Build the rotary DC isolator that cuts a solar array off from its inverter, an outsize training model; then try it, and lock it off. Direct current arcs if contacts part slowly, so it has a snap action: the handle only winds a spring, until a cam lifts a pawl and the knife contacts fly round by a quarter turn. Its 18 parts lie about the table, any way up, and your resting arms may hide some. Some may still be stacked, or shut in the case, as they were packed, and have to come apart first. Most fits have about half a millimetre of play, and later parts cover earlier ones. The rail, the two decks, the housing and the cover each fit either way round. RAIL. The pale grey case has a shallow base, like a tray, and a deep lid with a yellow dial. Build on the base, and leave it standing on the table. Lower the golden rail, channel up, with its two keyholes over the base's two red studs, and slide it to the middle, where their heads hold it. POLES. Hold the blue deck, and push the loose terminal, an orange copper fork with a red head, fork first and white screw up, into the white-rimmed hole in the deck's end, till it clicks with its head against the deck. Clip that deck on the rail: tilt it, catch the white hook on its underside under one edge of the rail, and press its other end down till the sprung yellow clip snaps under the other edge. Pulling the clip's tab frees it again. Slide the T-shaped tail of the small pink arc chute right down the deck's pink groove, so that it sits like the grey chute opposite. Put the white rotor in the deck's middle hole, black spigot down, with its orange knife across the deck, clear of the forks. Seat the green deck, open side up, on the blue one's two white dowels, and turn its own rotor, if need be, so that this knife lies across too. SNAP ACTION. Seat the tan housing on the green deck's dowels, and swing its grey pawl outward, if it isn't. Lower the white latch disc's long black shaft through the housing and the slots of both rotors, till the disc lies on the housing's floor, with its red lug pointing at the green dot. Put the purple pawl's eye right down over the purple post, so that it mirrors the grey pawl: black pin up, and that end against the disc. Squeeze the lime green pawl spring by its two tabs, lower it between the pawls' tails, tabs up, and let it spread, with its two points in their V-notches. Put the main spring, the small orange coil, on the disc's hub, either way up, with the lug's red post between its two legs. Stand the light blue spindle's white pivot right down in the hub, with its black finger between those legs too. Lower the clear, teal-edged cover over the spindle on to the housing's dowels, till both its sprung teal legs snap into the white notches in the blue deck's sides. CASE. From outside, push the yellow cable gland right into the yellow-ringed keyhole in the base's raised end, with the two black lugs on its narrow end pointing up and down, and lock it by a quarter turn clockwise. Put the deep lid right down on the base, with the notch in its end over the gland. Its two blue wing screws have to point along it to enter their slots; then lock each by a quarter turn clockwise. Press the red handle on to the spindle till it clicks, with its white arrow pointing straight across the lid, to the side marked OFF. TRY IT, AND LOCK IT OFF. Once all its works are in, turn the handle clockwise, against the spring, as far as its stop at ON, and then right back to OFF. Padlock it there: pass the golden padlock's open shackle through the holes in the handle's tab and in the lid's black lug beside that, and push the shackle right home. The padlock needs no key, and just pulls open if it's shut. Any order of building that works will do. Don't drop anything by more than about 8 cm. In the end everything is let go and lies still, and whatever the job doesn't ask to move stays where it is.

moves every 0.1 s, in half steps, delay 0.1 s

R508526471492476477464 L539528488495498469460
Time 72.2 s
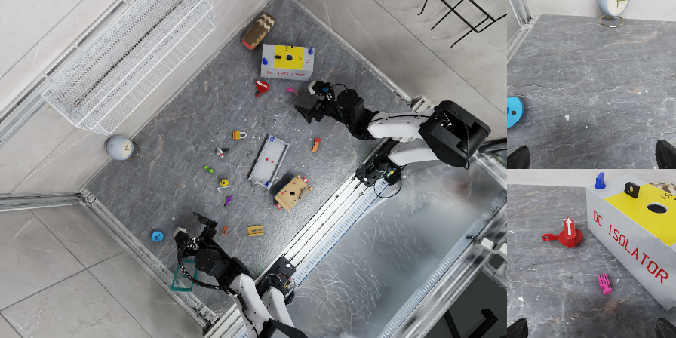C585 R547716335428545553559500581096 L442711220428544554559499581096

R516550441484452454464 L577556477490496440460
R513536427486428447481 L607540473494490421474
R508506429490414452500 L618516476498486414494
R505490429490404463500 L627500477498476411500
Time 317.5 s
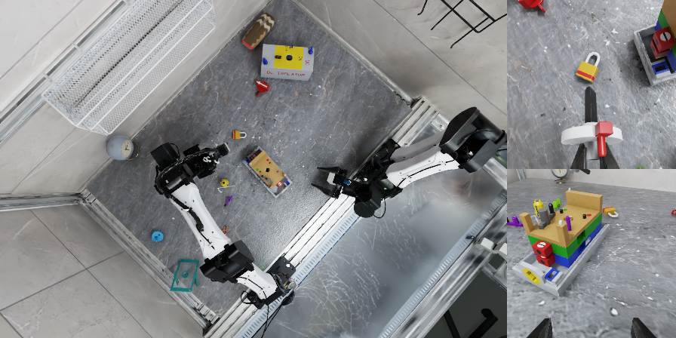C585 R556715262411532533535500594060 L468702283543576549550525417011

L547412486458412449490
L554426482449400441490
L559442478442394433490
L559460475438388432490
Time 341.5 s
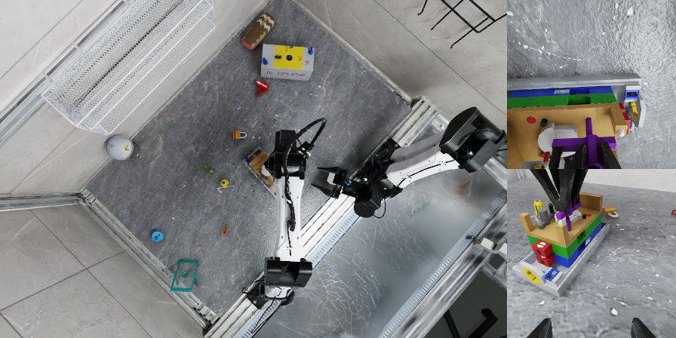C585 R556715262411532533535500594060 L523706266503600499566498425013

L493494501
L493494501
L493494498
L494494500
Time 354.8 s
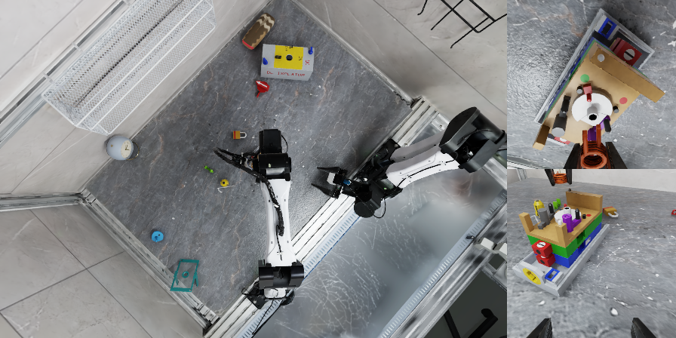C585 R556715262411532533535500594060 L514701268500600503520498598019

L501538499493480501500
L496532496494488503500
L494528494494492503500
L494522494494494503500
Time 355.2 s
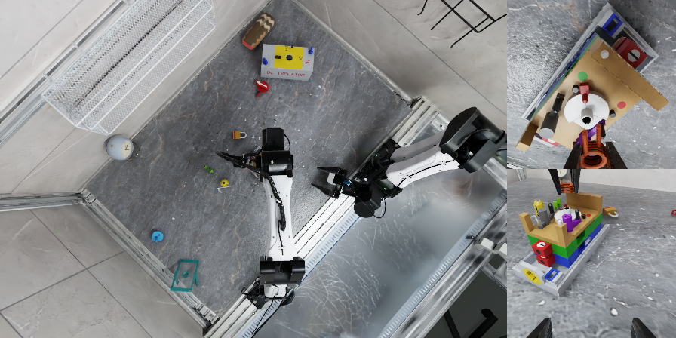C585 R556715262411532533535500594060 L515704268500600501511499599019

L494520497494496503500
L494520494494498503500
L494520494494498503500
L494518494
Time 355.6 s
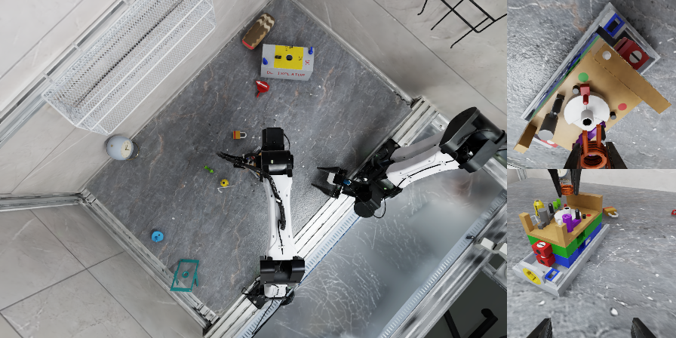C585 R556715262411532533535500594060 L515705268500600501510499599019

L496514496
L496508498
hold
hold
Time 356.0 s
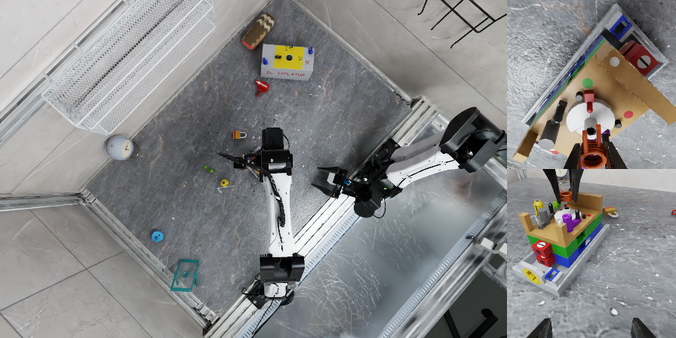C585 R556715262411532533535500594060 L514707268499600499510501600019

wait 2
L497502500500498497500
L497504500
L497506500
L500508500
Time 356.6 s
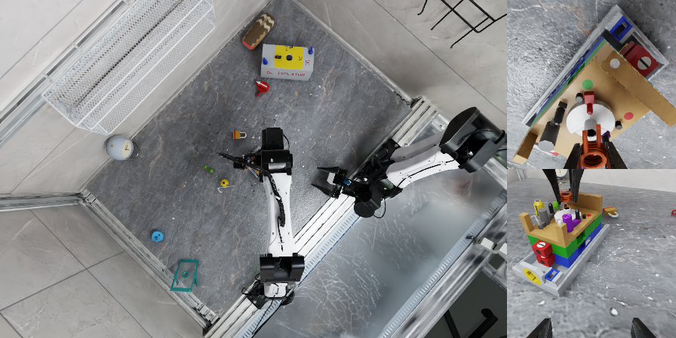C585 R556715262411532533535500594060 L514707268498600499510501600019

L500508500502498496500
L500508500
hold
L500496503
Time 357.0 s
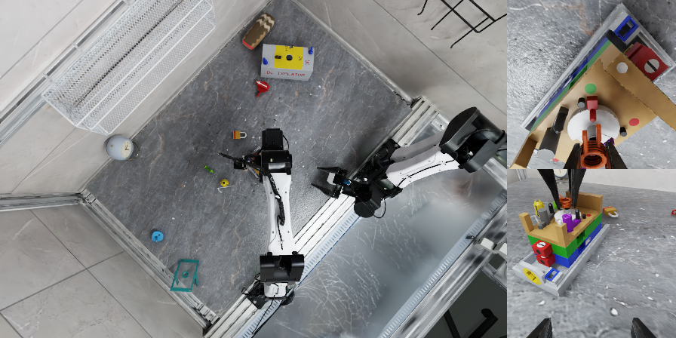C585 R556715262411532533535500594060 L514709267498600498510502599019

L500494503
L499494501
L499494501
L500494500
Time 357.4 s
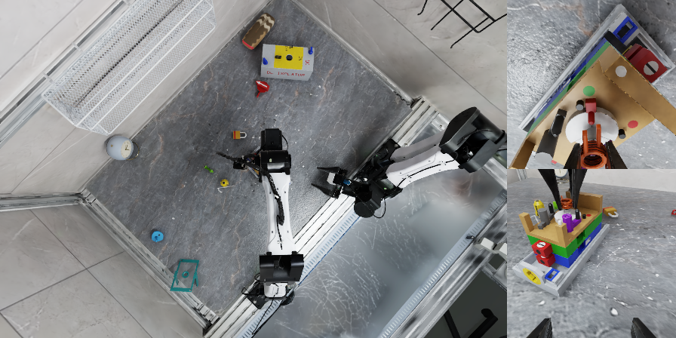C585 R556715262411532533535500594060 L514710268499600499509501600019

L503494500
L503494500
L503494500
L501494499
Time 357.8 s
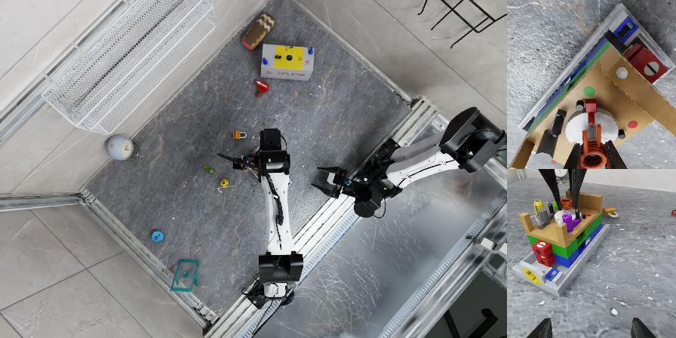C585 R556715262411532533535500594060 L514710268500600499509501600019

L500494500
L500494500
L500494500
L500494500
L500494500
L500494500
L499494501
L499494501
L499496501
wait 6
L497498503
L497498503
hold
hold
hold
hold
L497502500
hold
L499504499
L499504499
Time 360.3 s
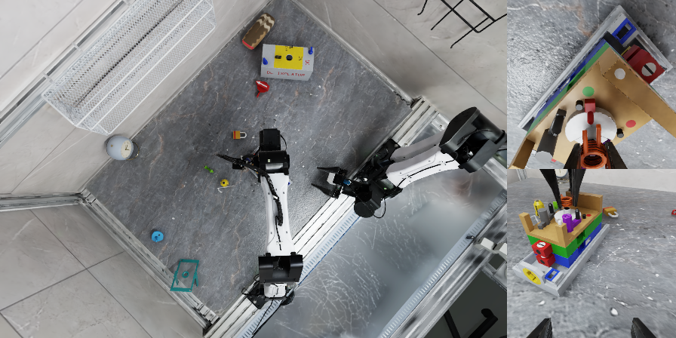C585 R556715262411532533534500594060 L514709268500600500509500600019

L499504499
L499504499
L499504499
L499504499
L499504499
L501504499
L500504497
L500504497
L500504497
hold
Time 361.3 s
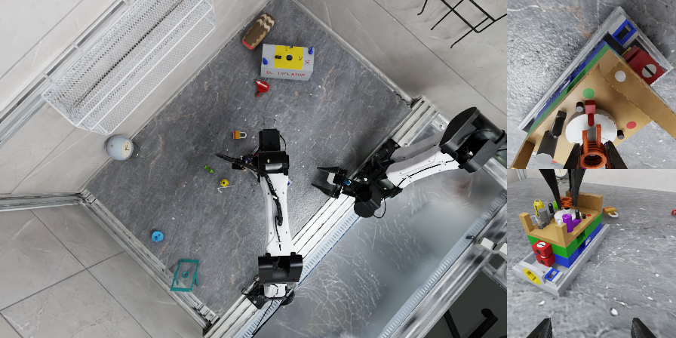C585 R556715262411532533534500594060 L513709268500600500509500600019

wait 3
L503502500
L504504502
L504508502
L504510502
L504514502
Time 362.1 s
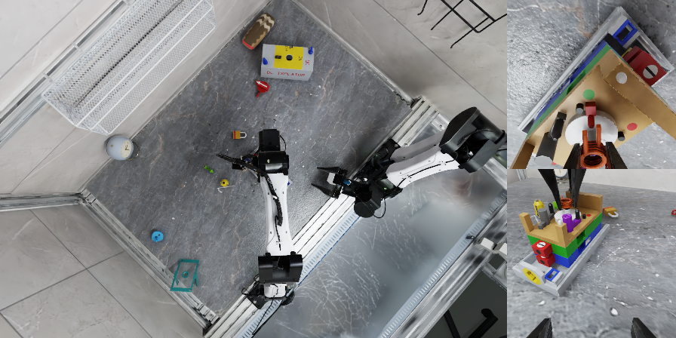C585 R556715262411532533534500594060 L513710268500600500509500600019

L504514502
L504516502
L503520500
L503518500
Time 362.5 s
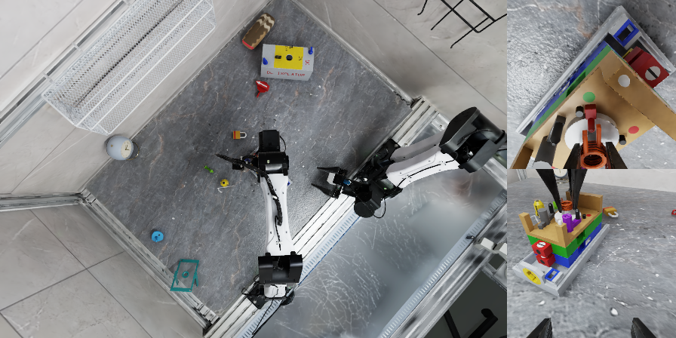C585 R556715262411532533534500594060 L513711268500600500509500600019

L503516500
L503510500
L503510500
L503510500
